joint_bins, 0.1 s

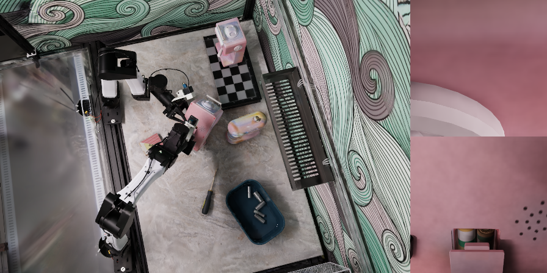R joints 51 111 82 -22 1 2, 324 91 127, 41 48 -78, 76 -65 0, 25. L joints -3 104 15 78 48 -41, 321 159 111, 61 -78 -13, -46 -47 75, 47. Camera 343 -236 1417, 3 23 -97, 99 -13 0

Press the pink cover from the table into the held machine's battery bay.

128 128 129 127 128 128 0 128 128 128 128 128 128 3
